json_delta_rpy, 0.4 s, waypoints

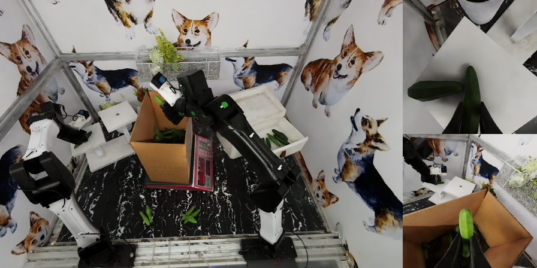R 366 60 438, 59 68 -43, 80 -57 20, 12. L 447 485 180, 43 2 -90, -30 -94 -17, 22. Camera -122 -47 854, 65 -2 -76, -4 -100 -1

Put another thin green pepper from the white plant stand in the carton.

{"right": {"position": {"x": 9.9, "y": 8.6, "z": 3.5}, "rotation": {"roll": 1.6, "pitch": -1.2, "yaw": -0.6}, "grip": 0.10}, "left": {"grip": 0.19}}
